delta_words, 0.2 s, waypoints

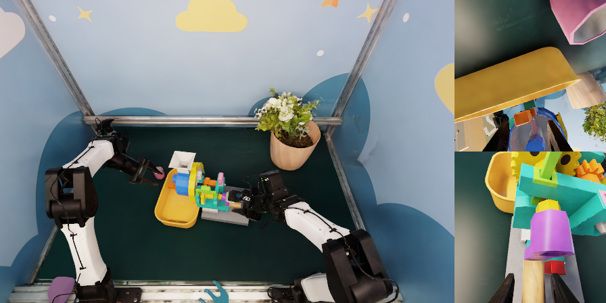R 36 789 398, -73 63 28, 14 -26 96, 41. L -271 793 512, 73 68 -2, 30 -29 91, 41. Camera 898, 0 77 63, 100 0 0

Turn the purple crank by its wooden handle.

R open 1 L right 12 up 10 near 15 tipnear 12 ccw 4 tipright 5 close 1
